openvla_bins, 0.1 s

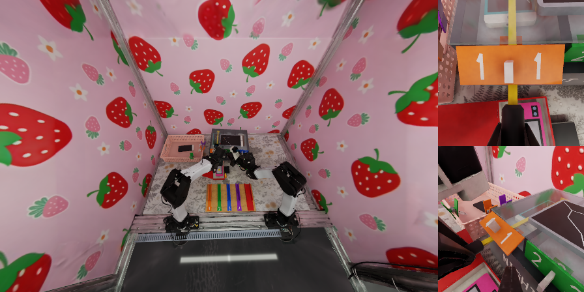R 63 63 913, -74 -41 54, 67 -58 47, 0. L -23 98 927, 2 -3 100, 100 6 -2, 20. Camera 893, 0 -63 -77

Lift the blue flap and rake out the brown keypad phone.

128 128 128 128 128 128 0 128 128 128 128 128 128 0
